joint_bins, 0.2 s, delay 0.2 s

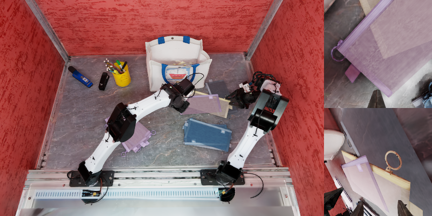R joints -30 128 93 -67 -47 -9, 389 -393 48, 24 68 -69, -34 -61 -72, 42. L joints -51 140 124 -53 -2 -8, 358 -127 48, 25 -24 -94, -68 -74 0, 0. Camera -142 -30 982, 47 0 -88, -1 -100 -1

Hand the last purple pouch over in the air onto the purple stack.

128 131 131 123 127 122 110 128 128 128 128 128 128 0
